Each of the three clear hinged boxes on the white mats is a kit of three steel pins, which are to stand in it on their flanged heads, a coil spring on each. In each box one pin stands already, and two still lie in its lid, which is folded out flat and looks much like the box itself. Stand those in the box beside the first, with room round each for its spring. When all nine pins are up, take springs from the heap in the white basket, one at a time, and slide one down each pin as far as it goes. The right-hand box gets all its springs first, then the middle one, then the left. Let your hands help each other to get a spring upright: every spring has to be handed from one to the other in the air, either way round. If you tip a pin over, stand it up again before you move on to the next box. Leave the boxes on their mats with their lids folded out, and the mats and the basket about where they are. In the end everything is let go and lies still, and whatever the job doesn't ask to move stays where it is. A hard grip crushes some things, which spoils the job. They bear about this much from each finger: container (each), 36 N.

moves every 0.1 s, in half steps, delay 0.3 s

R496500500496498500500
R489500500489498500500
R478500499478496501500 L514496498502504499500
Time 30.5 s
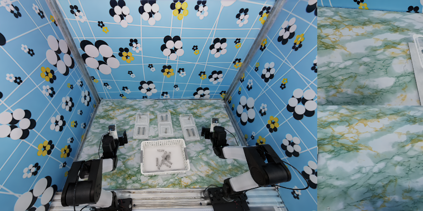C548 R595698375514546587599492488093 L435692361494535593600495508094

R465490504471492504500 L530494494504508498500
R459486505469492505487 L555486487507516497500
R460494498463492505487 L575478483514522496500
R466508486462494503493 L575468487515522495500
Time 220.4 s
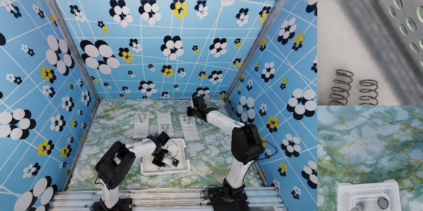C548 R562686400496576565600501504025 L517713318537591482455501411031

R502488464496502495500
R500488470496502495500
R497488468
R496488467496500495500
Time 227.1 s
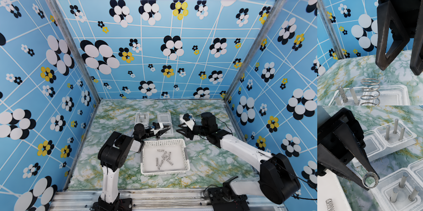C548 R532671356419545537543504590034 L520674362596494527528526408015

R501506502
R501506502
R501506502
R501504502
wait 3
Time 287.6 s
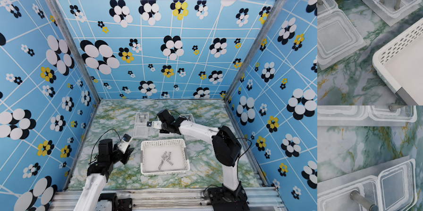C548 R507693378473577558508442581016 L463683332546561564582498443029

R496516502
R497512497
R497510497
R496510495
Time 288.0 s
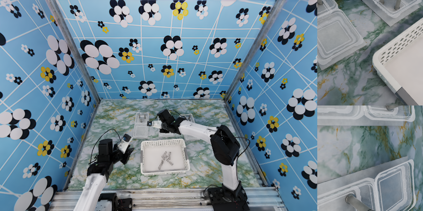C548 R507695380473576559508441580016 L463683332546561564582498443029

R496510495
R498510494
R498508496
R499504498
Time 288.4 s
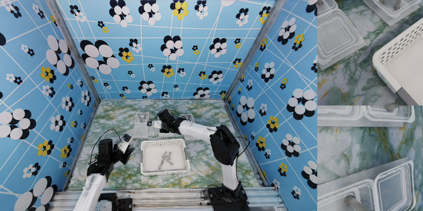C548 R507695380473576559508441580016 L463683332546561564582498443029

hold
hold
hold
R505500502502502499490
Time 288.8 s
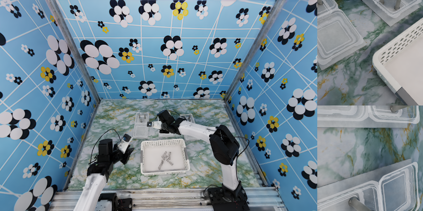C548 R507696379472577558508442581016 L463683332546561564582498443029

R509500505
R510500509502504499490
R512496512
R510494513501510506490
R507494512498516510490
R506496508495524518490
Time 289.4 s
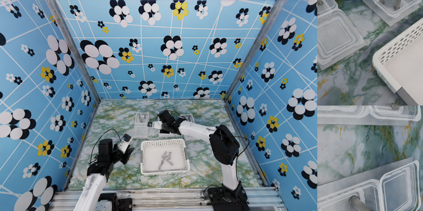C548 R508697380472577558508442581016 L463683332546561564582498443029

R503496507491530524490
R504496509489536529490
R504494509486542532490
R504494509485546535490
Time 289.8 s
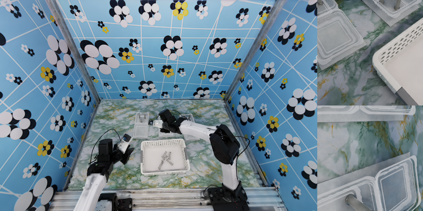C548 R509696381473576559517444581016 L463683332546561564582498443029

R501496508484546538490
R504496509482546538490
R504498509482548538490
R506500508482548538490
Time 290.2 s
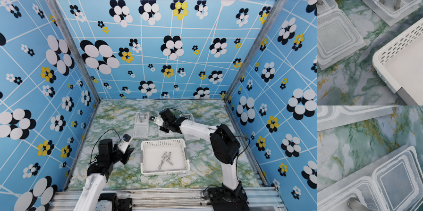C548 R510696383473576559540453579016 L463683332546561564582498443029

R505502507481548537490
R507504506479548537490
R508506508479548537490
R508508508479548537490
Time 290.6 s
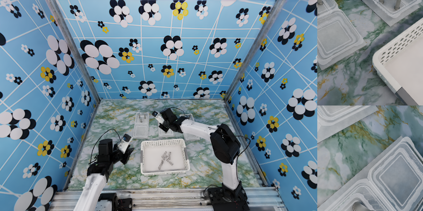C548 R511696384473576559563468571016 L463683332546561564582498443029

R508508508478548536490
R507508506483542531490
R504508505483538527490
R502510504488526518490
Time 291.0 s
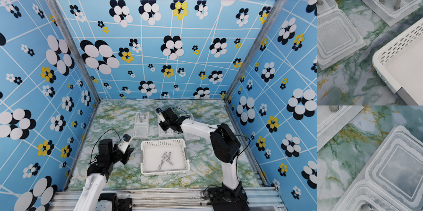C548 R512697385473577558581486557016 L463683332546561564582498443029

R499514503491518510490
R499512503496510506490
R497510503497506503490
R497508503
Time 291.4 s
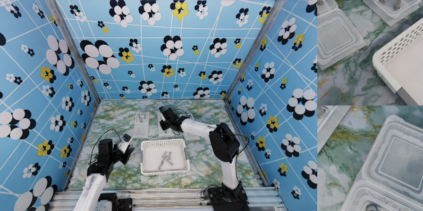C548 R513699385473578556588497547015 L463683332546561564582498443029

R497510503
R498512505498504501490
R500514504
R500516504
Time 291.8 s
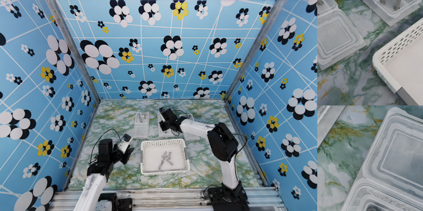C548 R512702385473579555589498546015 L463683332546561564582498443029

R498512505
R498510505500506500490
R500512504
R500508504
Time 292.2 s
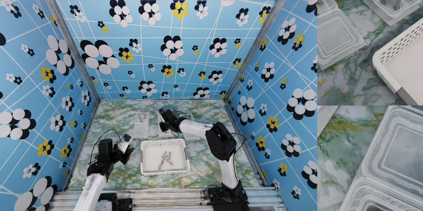C548 R513705385474580554589498546015 L463683332546561564582498443029

R500500504
R500496504
R500496504
R500496504
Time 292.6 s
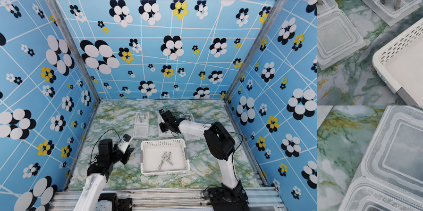C548 R512707385475581553589498545015 L463683332546561564582498443029

R500496504
R500496504
R500496504
R500496504
R500496504
